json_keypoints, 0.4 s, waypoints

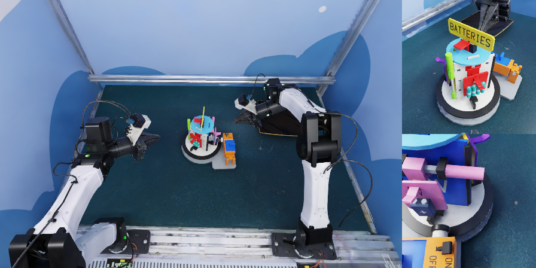R 444 -104 119, -5 84 -55, 100 5 -1, 0. L 289 189 222, 54 -77 -35, -81 -58 1, 0. Camera -123 27 847, 57 2 -82, 2 -100 0
{"right": {"points": [449.8, -204.9, 184.8, 434.1, -105.0, 119.4, 454.1, -103.9, 119.3]}, "left": {"points": [223.6, 280.4, 263.8, 280.4, 182.7, 222.1, 296.7, 194.3, 221.9]}}

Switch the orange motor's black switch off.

{"right": {"points": [444.8, -175.1, 164.6, 428.0, -75.4, 99.2, 448.0, -74.1, 99.0]}}
